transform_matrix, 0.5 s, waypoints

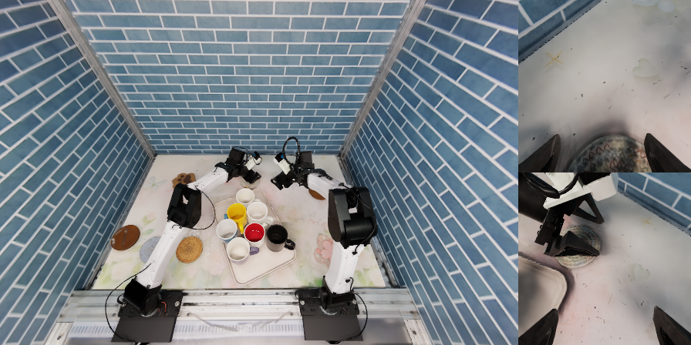R 494 -165 109, 52 54 -66, 71 -70 -1, 86. L 584 -46 31, 46 -58 -67, -78 -62 0, 79. Camera -56 -60 801, 64 -1 -77, -1 -100 1
right matrix: 0.474 0.709 0.522 0.494 0.462 -0.705 0.538 -0.165 0.749 -0.014 -0.662 0.109; gripper: 0.086
left matrix: 0.415 -0.783 0.464 0.584 -0.525 -0.622 -0.581 -0.046 0.743 -0.003 -0.669 0.031; gripper: 0.079

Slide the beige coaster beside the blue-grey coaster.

right matrix: 0.475 0.709 0.522 0.495 0.461 -0.705 0.538 -0.165 0.749 -0.015 -0.662 0.109
left matrix: 0.419 -0.784 0.458 0.585 -0.531 -0.621 -0.577 -0.056 0.736 -0.002 -0.676 0.005; gripper: 0.082
